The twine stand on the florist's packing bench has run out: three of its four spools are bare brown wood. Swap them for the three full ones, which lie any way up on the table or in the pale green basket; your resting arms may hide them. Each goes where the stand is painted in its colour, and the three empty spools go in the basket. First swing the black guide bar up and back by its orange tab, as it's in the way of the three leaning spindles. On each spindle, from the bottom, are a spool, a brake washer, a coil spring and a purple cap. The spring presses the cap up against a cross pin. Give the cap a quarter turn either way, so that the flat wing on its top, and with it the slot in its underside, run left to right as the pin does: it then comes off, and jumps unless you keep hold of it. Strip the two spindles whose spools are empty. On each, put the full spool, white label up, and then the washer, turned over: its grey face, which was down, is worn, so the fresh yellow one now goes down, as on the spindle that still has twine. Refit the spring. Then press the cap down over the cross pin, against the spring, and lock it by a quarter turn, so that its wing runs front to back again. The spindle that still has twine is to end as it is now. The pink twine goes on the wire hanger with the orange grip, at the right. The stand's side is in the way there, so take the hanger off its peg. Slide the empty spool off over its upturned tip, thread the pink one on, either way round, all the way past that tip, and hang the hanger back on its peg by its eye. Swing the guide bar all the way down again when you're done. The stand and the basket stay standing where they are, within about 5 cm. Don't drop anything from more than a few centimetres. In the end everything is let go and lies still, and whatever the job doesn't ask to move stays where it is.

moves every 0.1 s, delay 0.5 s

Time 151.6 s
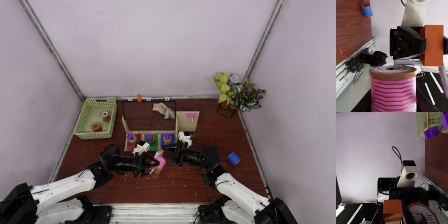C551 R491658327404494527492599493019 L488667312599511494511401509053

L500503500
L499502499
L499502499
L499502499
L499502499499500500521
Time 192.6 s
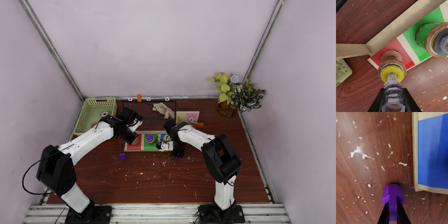C551 R511718346499600501515499599008 L447695362501594534581519444025

L500498500500490496490
L499498499499486495490
L499497499499483494490
L499496499499482493490
L499497498499482494490
L498497498499484494490
L498497498499486495490
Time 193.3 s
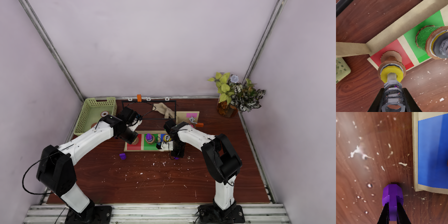C551 R511718346499600501515499599008 L447695363501594534584517449025

L499497498499490497490
L498497498500494498490
L498497499500497499490
L498497499
L498497499
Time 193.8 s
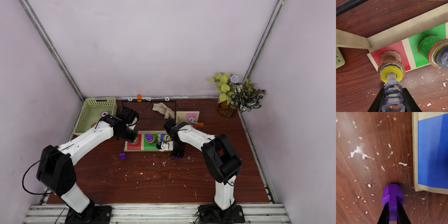C551 R511718346499600501515499599008 L448694363502594533594510467025

L498497499
L499497499
L499498499
hold
hold
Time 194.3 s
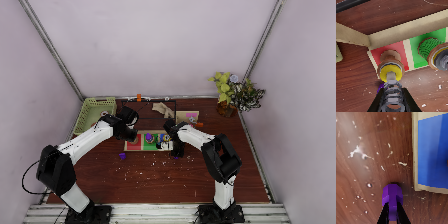C551 R511718346499600501515499599008 L448694363502594533596508473025

hold
L499499499499497500490
L499498499498493499490
L499498498498488497490
L499499498498483495490
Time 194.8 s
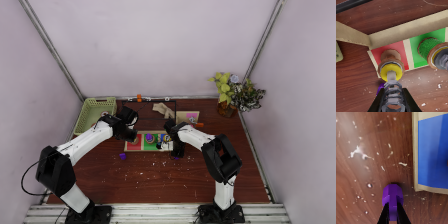C551 R511718346499600501515499599008 L447693362502594533596507473025

L499501497498481494490
L499500497498480493490
L499499498499482494490
L500498499499483494490
L500499499499489496490
L500499500500493498490
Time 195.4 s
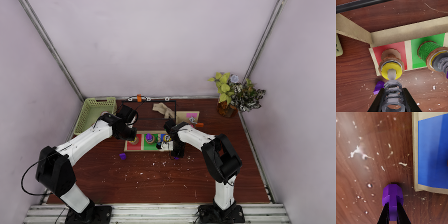C551 R511718346499600501515499599008 L447692362502595532599503484025

L500501499499497499490
hold
hold
hold
R500502500 L500494496500500502490
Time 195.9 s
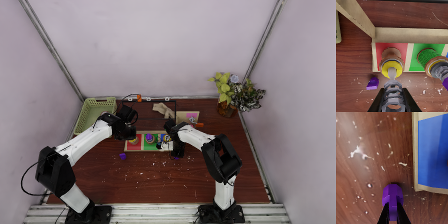C551 R511718346499600501515499599008 L447691362502595532600497504025

R500505500 L501486493501500503490
R500505500 L488485489498503504490
R500504499 L474487487494505504490
R500503499499500499533 L463502485490508505490
R500503499499500499533 L459516484487511505490
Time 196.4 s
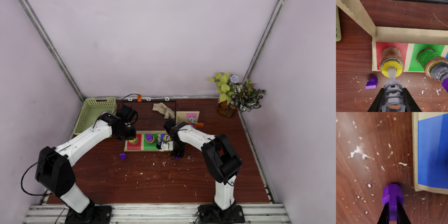C551 R511718346499600501515499599008 L447691361502595531600496506025

R500503499499500499524 L468523483487513504490
R501503499 L475528481487514504490
R501503499 L478528482488514503490
R501493499 L475532483488514502490
R501484499 L472536483488514502490
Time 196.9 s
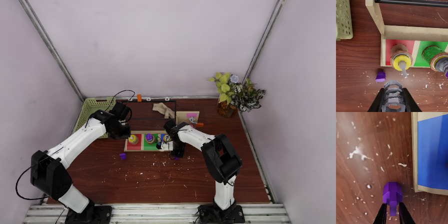C551 R511718346499600501515499599027 L439686360500596528600498505025

R500479499 L476534486489513502490
R499469499502501500511 L480536489491513501490
R499463497503503501510 L482541491491513501490
R500459496504504501505 L483545490490511501490
R500453496507508502500 L487546492491510501490
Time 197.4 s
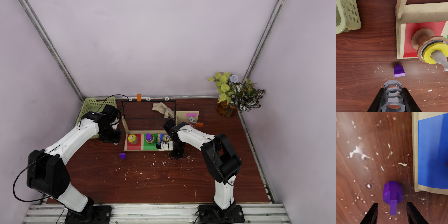C551 R511718346499600501515499599039 L427695355499599515600502495025

R500451493510512501500 L491543494493509500490
R501454492510513501500 L494539495495507499490
R495456500512516502500 L497537496497506499490
R491458509514520502500 L500536497497504499490
R482469521515521503500 L502528497498504499490
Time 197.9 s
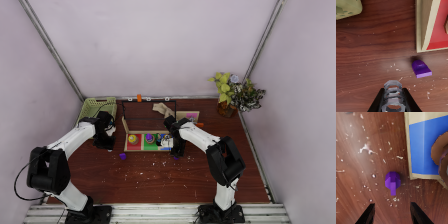C551 R511708346498600502518498598049 L417706351498600504599503486025

R476477530516521503500 L502520497498503499490
R478486531514519502500 L502513496498503499490
R477499535512517502500 L502511495497503500490
R478505534511515502500 L501511493496502500490
R481504531510513502500 L501511492496502500490
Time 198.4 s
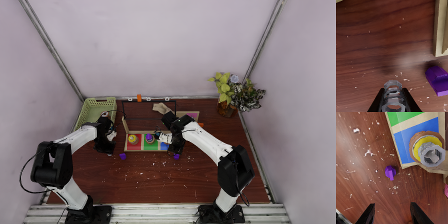C551 R508693345497599515533487593049 L415717350498600501598503481025

R486506527509509502500 L501511492496502500490
R490507523508507502500 L501508494497502500490
R494509520506505502500 L501504497
R496510517505504501500
R497512514504503500500
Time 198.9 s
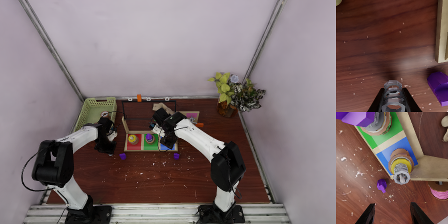C551 R501691354499596527550477583049 L415719351498600502598503480025

R499513512503502500500
R500514511503502499500
R500513511503502499500
R500513511502502499500
R500512511
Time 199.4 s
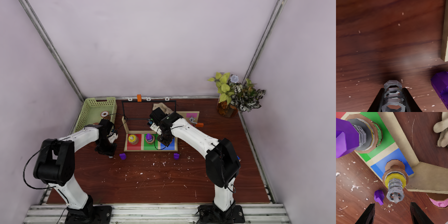C551 R497694359499595532555474579049 L415722349498600500598502479025

R501509509
R501507507
R501505506
R501505506
R501505506
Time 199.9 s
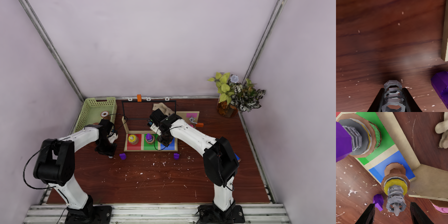C551 R497697361499595532555473579049 L415722349498600499598502479025

R501505506
R501504505
R501503504
R500501502
hold
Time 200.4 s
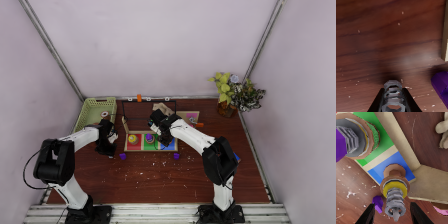C551 R497698362499595533556473579049 L415722349498600499598502479025

hold
hold
hold
R500501500
R500503501
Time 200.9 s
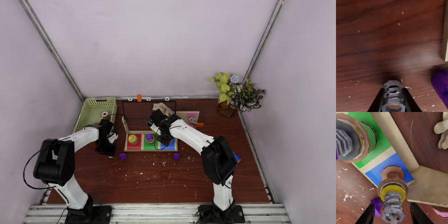C551 R497699363500594534556472578049 L415722349498600499598502479025

R501504501
R501505502
R501503501
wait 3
R500500500500500501460
R500500500500500501460
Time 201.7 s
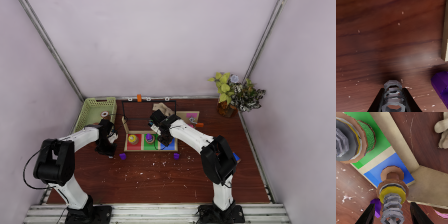C551 R497700363501594534556472578049 L415722349498600499598502479025

R500500500500500500470
R500499500500500500475
R500499500500500500475
R500499500500500500475
R499497500
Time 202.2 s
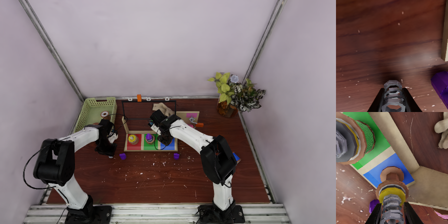C551 R497701364501594534556472577028 L415722349498600499598502479025

R499495499500500501490
R499493499
R499491498
R499491498
R499491498
R499491498
R499491498
R499491498
R499491499
R498492499
R499493500
R499494500
R499495500
R499495500
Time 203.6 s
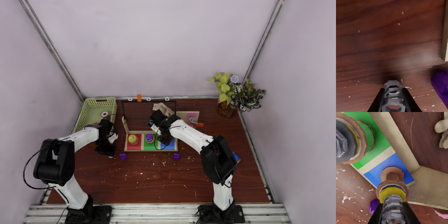C551 R497700363500594534556472578026 L415722349498600499598502479025

R499497500
hold
hold
hold
hold
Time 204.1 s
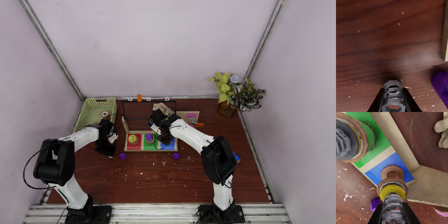C551 R497699363500594533557473578026 L415722349498600499598502479025

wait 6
R500499500500499501490
R500498498499499502490
R500497497499503503490
R499497496499506504490
R500498496498512506490
R500500496497516507490
R499500495497518508490
R499500495497519508490
R500499495497517508490
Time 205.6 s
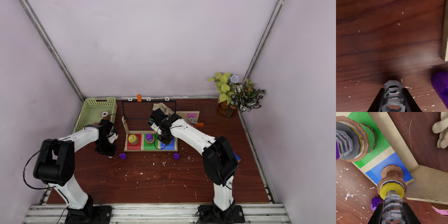C551 R497698363499594534558473577026 L415722349498600499598502479025

R500499495497515507490
R499499495497510505490
R499500495497506503490
R499501495497503502490
R499501496497501502490
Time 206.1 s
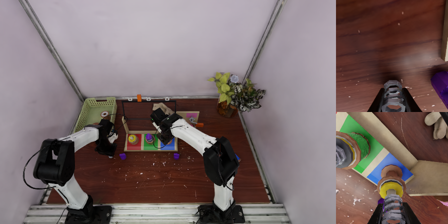C551 R497697363499594534574478564026 L415722349498600499598502479025

R499501497
R499501496
R499500497
hold
hold
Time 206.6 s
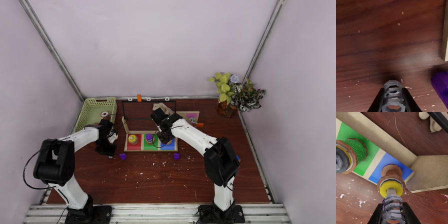C551 R497696362499594534581481555026 L415722349498600499598502479025

hold
hold
hold
hold
R500499500500501499490
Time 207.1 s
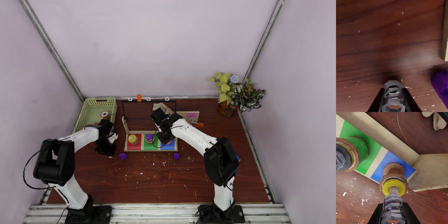C551 R497696361497595532581483556026 L415722349498600499598502479025

R500498500499502500490
R501498500499507501490
R501500499499510502490
R502502498498515504490
R501502498498518505490
R501501499498518505490
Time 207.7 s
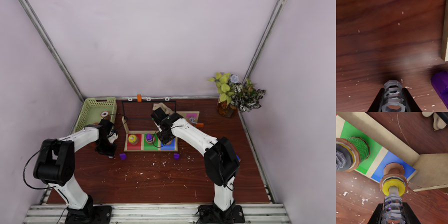C551 R497696361497595532582484556026 L415722349498600499598502479025

R500500499499518505490
R500501499499516505490
R501502499499514504490
R501503499499509503490
R500502499499506501490
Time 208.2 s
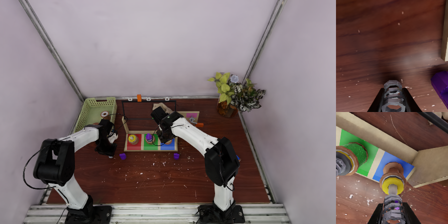C551 R497694361497595532589488544026 L415722349498600499598502479025

R500503499499503500490
R501502499
R500503499
R500503499
R500503499
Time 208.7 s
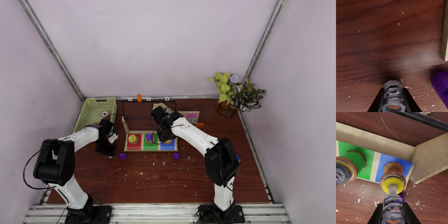C551 R496694361497595531596493528026 L415722349498600499598502479025

R500503499
R500503500
R500503500
R500503500
R500503500
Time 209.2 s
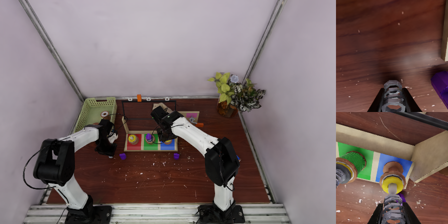C551 R497694361497595531596494526026 L415722349498600499598502479025

R501503500
R500502499499501501490
R500501498
R499500497499506503490
R499500497498509504490
R499498497498514506490
R499497497498517507490
R499496497498518508490
R499495497499518507490
R499494498499516507490
R499494498499514506490
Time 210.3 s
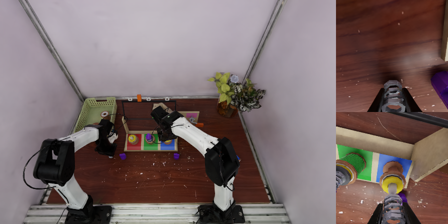C551 R497694361497595531598496521026 L415722349498600499598502479025

R500494499500510504490
R500494498500506503490
R500495499500503502490
R500495499
R500495499
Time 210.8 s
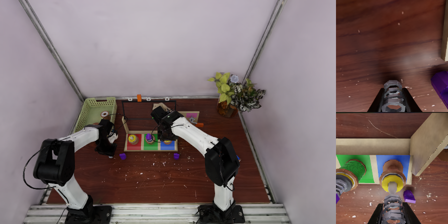C551 R496694361497595530600502502026 L415722349498600499598502479025

R500495499
R500495499
R500496499
R499496499
R499496500
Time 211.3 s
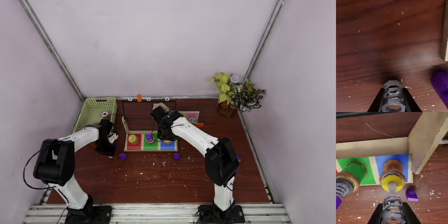C551 R496693361497596530600505494026 L415722349498600499598502479025

R499496500
R500496500
R500497500
hold
hold
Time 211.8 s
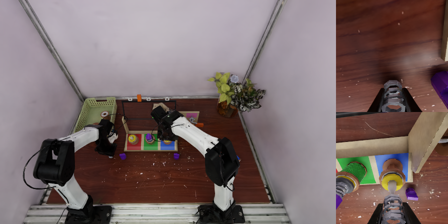C551 R496693360497596529600505494026 L415722349498600499598502479025

hold
hold
hold
hold
hold
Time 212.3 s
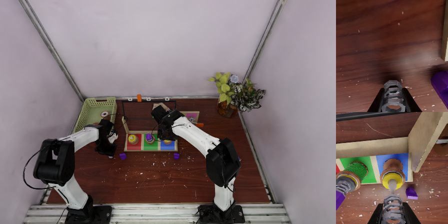C551 R496692360496595530600506494026 L415722349498600499598502479025

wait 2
R498494497501500498490 L500502500
R497486492503501496490 L500505500
R508484483499505497490 L500505500
R518486475496508497490 L500504501
R529498470492511498490 L500503502500500500525
R532512465489511498490 L501503503500500500525
R529522467487510498490 L501503502500500500522
R524527470487509499490 L500503502
R520526473488509500490 L500503502
R521529471489509501490 L500494502
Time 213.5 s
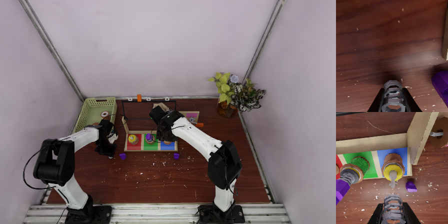C551 R497687356497596529599506491026 L415722349498600499598502479026

R520530472489509501490 L501485502
R517528475490508502490 L500480502
R515530478491508502490 L504473499502499499511
R514534479492508502490 L507468494504499499511
R514535480492507501490 L509465491506498499506
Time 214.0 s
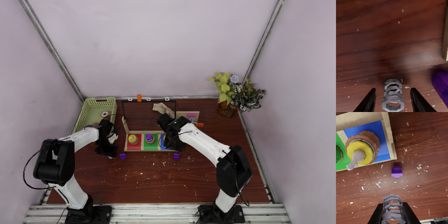C551 R506694344501599516598502479026 L415722349498600499598502479049

R511538483493506501490 L517464488512496498500
R508541488495505502490 L522467484516494497500
R505539492497504502490 L527470483519492497500
R502535497498503501490 L529471490522490497500
R500524500 L530473504523488497500
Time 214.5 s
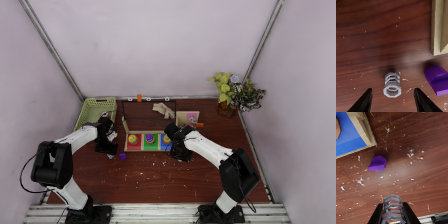C551 R513706334501600505595501470026 L416715350498600502598502479059

R500517500 L530473514523487497500
R503511497497501498490 L520480517518488497500
R505510495497501498490 L519481523518488497500
R506510494496501497490 L522478528519488497500
R506510493496501497490 L524475530520489497500
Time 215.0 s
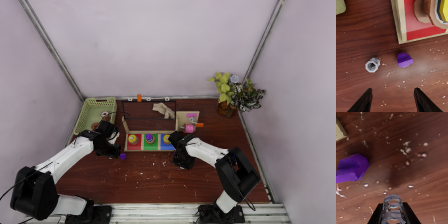C551 R516719331498600501594502465026 L427703343502597523598502481059

R506509493496501497490 L529475535521490497500
R505506495497500498490 L528476541522489497500
R503502497 L519481534517491497500
R502501499 L511492531514492497500
R501500498 L504500529511493498500
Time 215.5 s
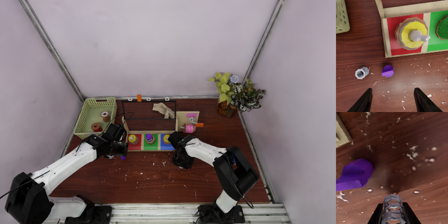C551 R515720332497600502594504465026 L438697347502591542599503490059

L503501524509495498500
L500507521507496499500
L498508518506496499500
L497510517505497500500
L498510515504497500500
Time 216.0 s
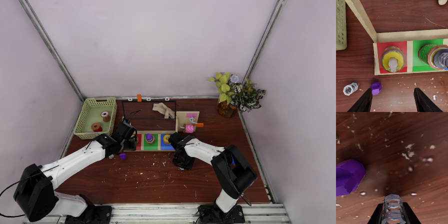C551 R516722331499600500593501464026 L447694356501583555600502496059

L498507513504498500500
L498505512504498500500
L498505511504498500500
L497506511503499501500
L497507511503499501500
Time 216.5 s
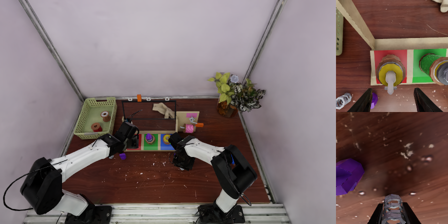C551 R516722330499600499593501464026 L448698361500581558600501499059

L497505509503499501500
L498503507503499501500
L498501506
L498500506
L498500505
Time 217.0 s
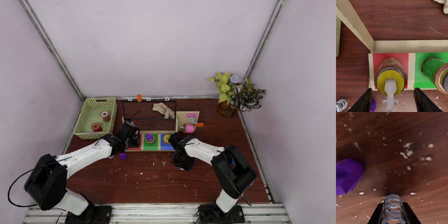C551 R516722330499600499593500464026 L448701363500581559600500500059

L498500505
L497500504
L497500503
L498500502
hold
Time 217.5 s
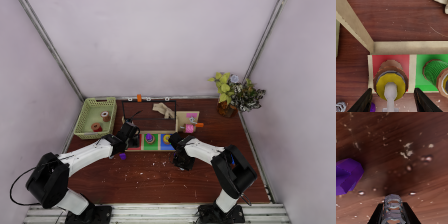C551 R516722330499600499593500464026 L448702364500580560600500500059

hold
hold
hold
R500502501 L500503500
R500505501 L499506501
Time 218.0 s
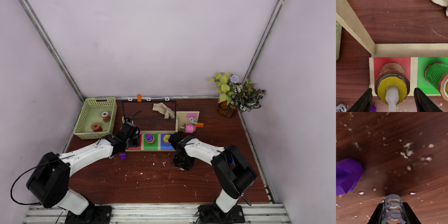C551 R516722330499600499593500464026 L447702365499579561600501501059

R500505501 L499505501
R499504501 L499503501
R498502502501500500525
R498501503501501501525
R498501503501501501521
R499501503
R499501502
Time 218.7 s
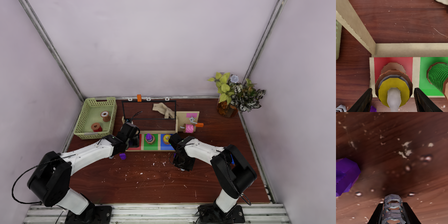C551 R517723330500600498594500465026 L447703366498579561600502501059

hold
hold
hold
R500493500 L501500500500501499460
R500486500 L501500500500501499460
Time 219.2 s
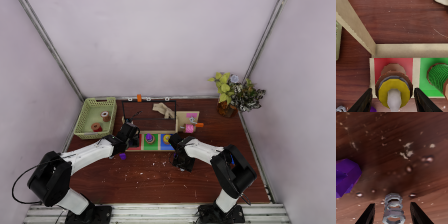C551 R516723330499600499594500465049 L447703366498579561600501501059

R500476500 L501500500500501499460
R499466502 L500501499499500500461
R498469503 L501500499500500500461
R499471502 L501500499500500500461
R501476500
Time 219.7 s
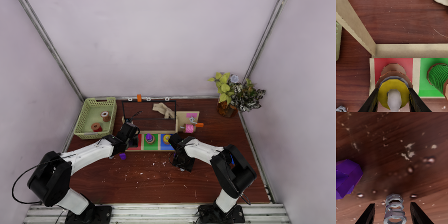C551 R516723330499600499594500465049 L447703366498579561600501501040

R501480500 L502498498
R500483502 L503496498
R500486502 L503493497
R499487503 L501490497
R498487504 L501487496
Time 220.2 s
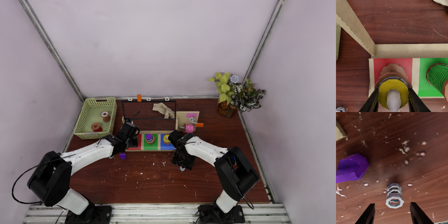C551 R516717330500600498593500465049 L447703366499579561600501501039

R498487504503500502500 L501485495
R498489504 L501483495
R499493502 L501482495
R500498500 L501482495
L500482495
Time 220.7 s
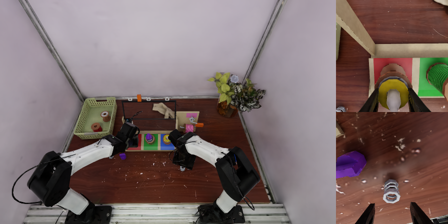C551 R517715329501600497593498464049 L447703366499579561600501501039

L500485496
L500487497
L501490498
L501490498
L501490498
